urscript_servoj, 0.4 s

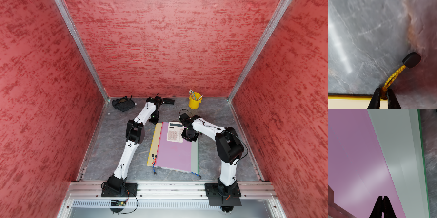R joints 30 112 79 -58 2 58, 305 -136 37, 0 -6 -100, -47 -88 6, 0. L joints -21 155 147 -83 1 -104, 468 115 14, -2 -1 -100, 99 -13 -2, 8. Camera -110 50 921, 62 -1 -78, 0 -100 1
servoj([0.5290, 1.9553, 1.3789, -1.0201, 0.0371, 1.0090]) # right
rq_move(255) # right
servoj([-0.3718, 2.7022, 2.5709, -1.4504, 0.0149, -1.8171]) # left
rq_move(231) # left

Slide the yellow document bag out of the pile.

servoj([0.5302, 1.9903, 1.3755, -1.0206, 0.0553, 1.0108]) # right
servoj([-0.3107, 2.7315, 2.6396, -1.4960, 0.0043, -1.7829]) # left
rq_move(255) # left
